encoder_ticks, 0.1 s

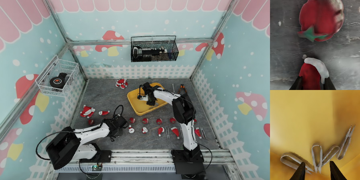R joints 32 124 95 -49 12 -46, 409 -99 50, 27 -10 -96, 93 -23 28, 39. L joints -46 73 28 -34 -13 -49, 164 185 16, 26 3 -97, 10 -100 -1, 30. Camera -121 42 884, 63 0 -78, -1 -100 0
2409,3461,3124,1487,2183,1520,39,1521,2884,2364,1658,1906,1489,30

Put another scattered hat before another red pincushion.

2405,3474,3118,1506,2189,1513,40,1521,2885,2364,1657,1909,1489,26
